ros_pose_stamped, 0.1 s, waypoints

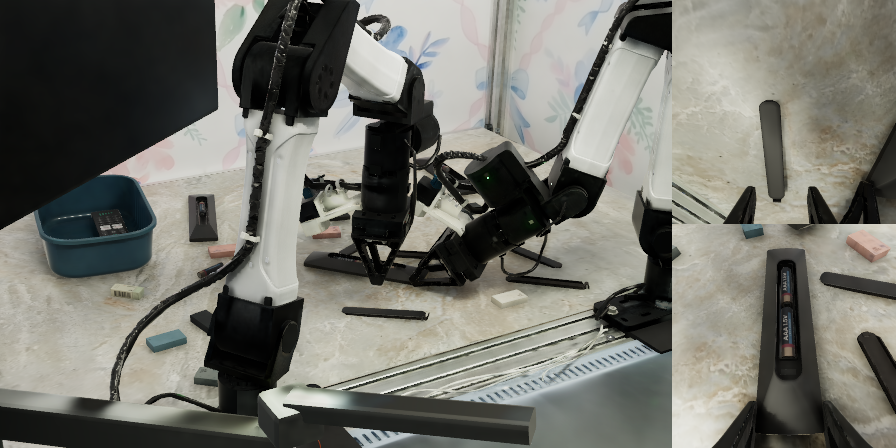R 215 -59 15, 59 52 -62, 66 -75 0, 43. L 170 41 61, -4 5 -100, 76 -65 -6, 31. Camera -829 658 639, 80 -44 -40, -48 -88 1
right_pose: {position: {x: 0.2155, y: -0.0590, z: 0.0155}, orientation: {x: -0.841, y: -0.318, z: -0.409, w: 0.155}}
right_gripper: {position: 0.0433}
left_pose: {position: {x: 0.1705, y: 0.0412, z: 0.0611}, orientation: {x: -0.909, y: -0.415, z: 0.006, w: 0.031}}
left_gripper: {position: 0.0308}

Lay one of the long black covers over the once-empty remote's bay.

right_pose: {position: {x: 0.2155, y: -0.0590, z: 0.0155}, orientation: {x: -0.841, y: -0.317, z: -0.410, w: 0.154}}
right_gripper: {position: 0.0326}
left_pose: {position: {x: 0.1559, y: 0.0368, z: 0.0547}, orientation: {x: -0.901, y: -0.434, z: -0.002, w: 0.001}}
left_gripper: {position: 0.0313}
